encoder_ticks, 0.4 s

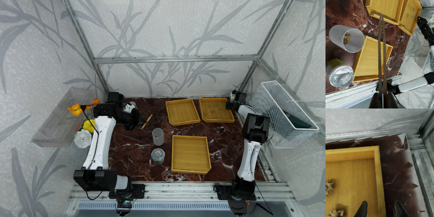R joints -14 138 107 -12 -5 -6, 615 -441 45, 71 -10 -69, -12 -99 1, 34. L joints 1 80 94 -82 41 -32, 272 196 303, 27 -65 -71, 29 -65 70, 8. Camera -125 69 888, 64 4 -76, 2 -100 -3
1893,3622,3267,1912,1996,1981,34,2058,2960,3114,1117,2511,1685,8

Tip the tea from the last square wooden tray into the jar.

1893,3643,3258,1935,1992,1981,34,2058,2960,3114,1117,2511,1685,0
